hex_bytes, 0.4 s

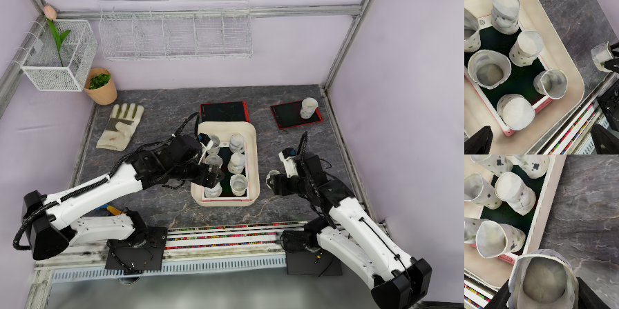R 174 781 346, -44 77 46, 89 33 31, 60. L -55 723 348, 56 77 31, 79 -38 -49, 91. Camera 916, 2 87 50, 100 -2 0

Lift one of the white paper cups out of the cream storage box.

70481592E6D37C76FD6026DA80B87E937792940001
